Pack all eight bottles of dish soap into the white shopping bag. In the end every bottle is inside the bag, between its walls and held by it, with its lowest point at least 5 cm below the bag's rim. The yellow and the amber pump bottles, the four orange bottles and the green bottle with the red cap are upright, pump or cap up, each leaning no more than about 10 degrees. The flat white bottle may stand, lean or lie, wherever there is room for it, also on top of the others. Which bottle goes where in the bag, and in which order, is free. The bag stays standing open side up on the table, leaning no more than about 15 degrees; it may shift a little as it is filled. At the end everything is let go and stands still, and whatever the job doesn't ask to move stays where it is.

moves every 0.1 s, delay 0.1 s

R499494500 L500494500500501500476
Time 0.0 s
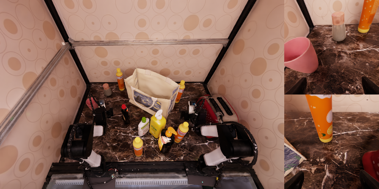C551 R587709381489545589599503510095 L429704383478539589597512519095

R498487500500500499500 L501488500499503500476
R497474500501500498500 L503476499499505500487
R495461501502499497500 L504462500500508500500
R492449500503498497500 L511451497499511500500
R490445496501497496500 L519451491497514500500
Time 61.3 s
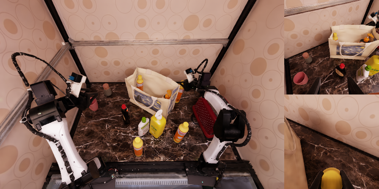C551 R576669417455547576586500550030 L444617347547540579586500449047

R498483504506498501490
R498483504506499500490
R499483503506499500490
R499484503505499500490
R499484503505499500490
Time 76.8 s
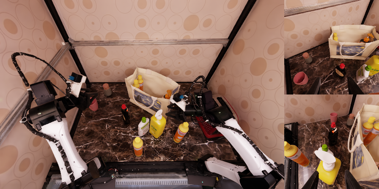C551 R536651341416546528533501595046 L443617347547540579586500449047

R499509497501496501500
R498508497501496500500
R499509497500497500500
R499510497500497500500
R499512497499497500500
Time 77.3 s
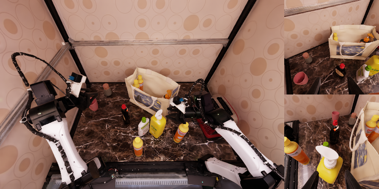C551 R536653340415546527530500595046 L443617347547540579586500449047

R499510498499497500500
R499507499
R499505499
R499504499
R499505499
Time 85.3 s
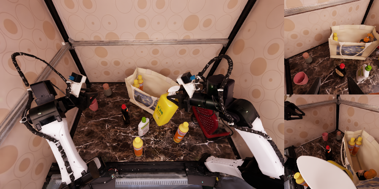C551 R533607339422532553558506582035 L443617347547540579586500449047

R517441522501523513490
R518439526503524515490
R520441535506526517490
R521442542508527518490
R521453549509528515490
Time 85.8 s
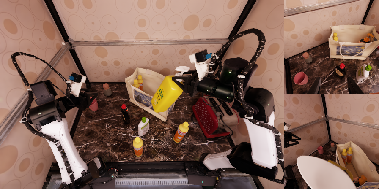C551 R536585345430518569571513569035 L443617347547540579586500449047

R522461553510527514490
R522468550509526512490
R522473552510526510490
R521470553513525511490
R521470547514523511490
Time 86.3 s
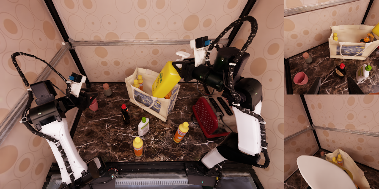C551 R538583360444516581582514555035 L443617347547540579586500449047

R517476545513521509490
R512484545512520507490
R508491546510519506490
R504499543508517505490
R503499538508515504490
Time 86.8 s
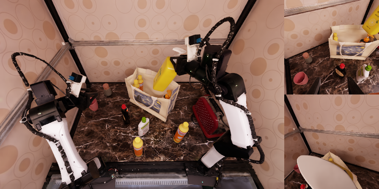C551 R537589375456517588590512542035 L443617347547540579586500449047

R505495531508514505490
R508488525509513506490
R512478518511512508490
R512476515512512508490
R512476514512511508490
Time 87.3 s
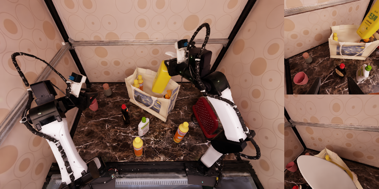C551 R534597381460524589592510539035 L443617347547540579586500449047

R512479514511511507490
R511480512510510507490
R512479512510510507490
R511479512510510506490
R511480513509510506490
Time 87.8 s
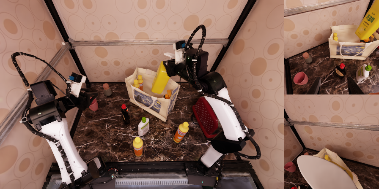C551 R534600383461525589592509538035 L443617347547540579586500449047

R511480512510510506490
R511479512510510506490
R512477510510510507490
R513475510510510507490
R513475510511510507490
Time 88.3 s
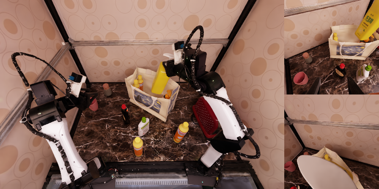C551 R533601384461526588592509538035 L443617347547540579586500449047

R513475509511510507490
R512474509511510507490
R511471506511508507490
R510467503512506508490
R506467502512504508490
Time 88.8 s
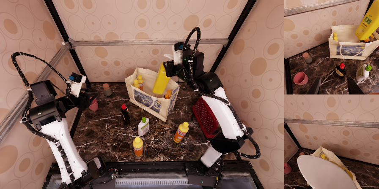C551 R535603386467527590594508532035 L443617347547540579586500449047

R503467501512502508490
R501467500511501508490
R500467500511500508490
R499467500511499508490
R499467500511499508490
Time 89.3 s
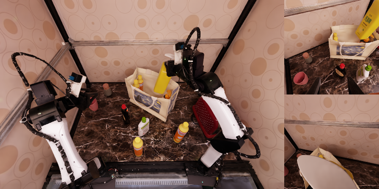C551 R536603386470527592595507529035 L443617347547540579586500449047

R498470505512501509490
R496473510512504510490
R491486518510506510490
R485500526507508508490
R483504525506507507490
R479513529504506505490
R474523536503507504490
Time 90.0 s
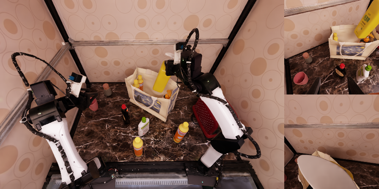C551 R536603388476524594597510522035 L443617347547540579586500449047

R472529539502507504490
R469537541500507503490
R469540540499507503490
R471535537500506503490
R473535535501507503490
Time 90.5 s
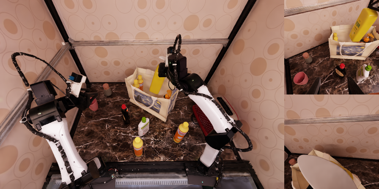C551 R530616397483530594598509515035 L443617347547540579586500449047

R474535535502508503490
R477532532502508503490
R477536533502508502490
R477539533501508502490
R479537531502507501490
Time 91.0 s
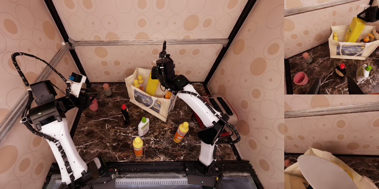C551 R523628405489533594599509509035 L443617347547540579586500449047

R478540530501507501490
R478541529501507501490
R481536527501507501490
R481538526501506500490
R482537524500506499490
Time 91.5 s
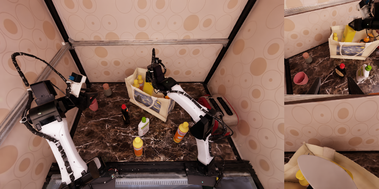C551 R517645412493539592600507504035 L443617347547540579586500449047

R484532522501506499490
R485528520501505499490
R488524517501504499490
R490521514501504499490
R492519513501504498490
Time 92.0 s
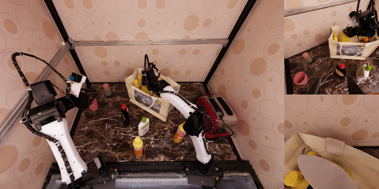C551 R513657417496544590600505503035 L443617347547540579586500449047

R494514511502504499490
R495514509502503498490
R495514508501503498490
R495516509501503497490
R494518509501503497490
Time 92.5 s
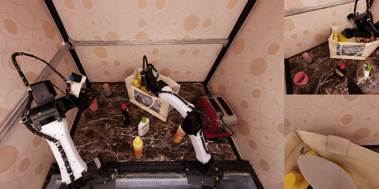C551 R512659418496544590600505502035 L443617347547540579586500449047

R494520509500503497490
R494519509500502497490
R495516508501502498490
R496512506501502498490
R496510506501502498490
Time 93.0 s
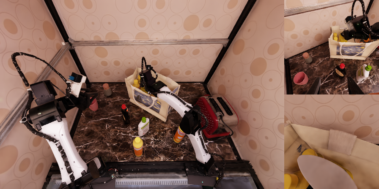C551 R511663419496546589600504502035 L443617347547540579586500449047

R496510506501502498490
R496510506501502498490
R496510506501502498490
R497511506501502498490
R497510505501502498490
R499506503501502498490
R500500502502502499490
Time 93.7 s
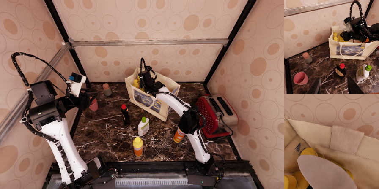C551 R510667420498546589600502502035 L443617347547540579586500449047

R501495502
R502496502
R502497502
R501496502
R500497501
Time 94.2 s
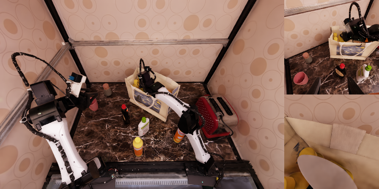C551 R510666420499546589600502500035 L443617347547540579586500449047

R500497501
R500497501
R500502501
R500506501
R500509501
R500509500
R501511497498499499490
R502513495496498498490
